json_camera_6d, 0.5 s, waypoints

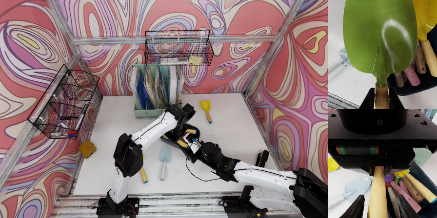R 110 184 787, -61 -26 75, 70 -61 36, 48. L 63 158 818, 4 56 83, 70 -60 38, 19. Camera 872, -2 -63 -78
{"right": {"position": [0.110, 0.184, 0.787], "rotation": [-0.361, -0.748, -0.557, 0.704, -0.611, 0.363], "gripper": 0.048}, "left": {"position": [0.063, 0.158, 0.818], "rotation": [-0.711, -0.569, 0.414, 0.702, -0.605, 0.375], "gripper": 0.019}}

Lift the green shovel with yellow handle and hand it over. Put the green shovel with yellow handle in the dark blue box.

{"right": {"position": [0.101, 0.179, 0.785], "rotation": [-0.360, -0.734, -0.576, 0.688, -0.626, 0.367], "gripper": 0.010}, "left": {"position": [0.063, 0.157, 0.817], "rotation": [-0.709, -0.569, 0.416, 0.704, -0.605, 0.372], "gripper": 0.005}}
